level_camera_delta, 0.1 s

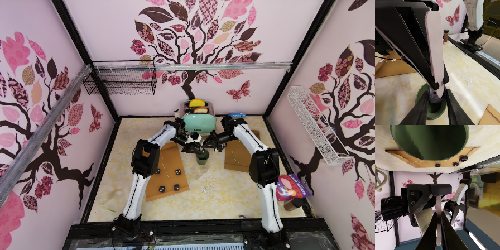R 85 721 471, -92 33 -22, 23 -1 -97, 9. L 67 769 472, 87 35 -35, -37 -1 -93, 31. Camera 907, 0 76 65, 100 0 0

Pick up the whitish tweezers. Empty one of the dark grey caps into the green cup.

R510495493483505497491 L501502501500500501489
